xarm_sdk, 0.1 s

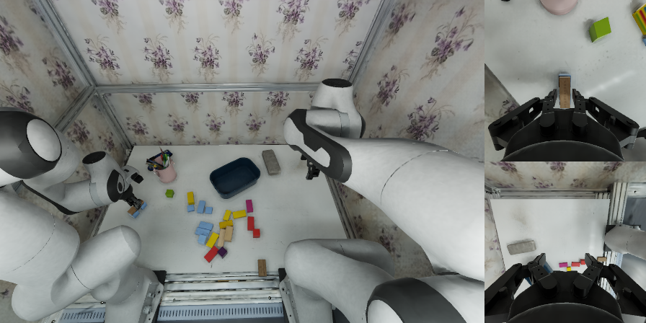R 328 -314 309, -3 -2 -100, -100 1 3, 85. L 324 406 58, 0 0 -100, -48 -87 0, 35. Camera -124 -66 895, 64 -2 -77, -2 -100 1
right.set_servo_cartesian([328.5, -313.9, 309.1, 178.5, -1.1, -90.5])
right.set_gripper_position(850)
left.set_servo_cartesian([324.0, 405.9, 57.7, 179.9, -0.1, -29.0])
left.set_gripper_position(346)

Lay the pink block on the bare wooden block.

left.set_servo_cartesian([324.7, 376.9, 90.1, 179.8, 0.3, -36.7])
left.set_gripper_position(434)
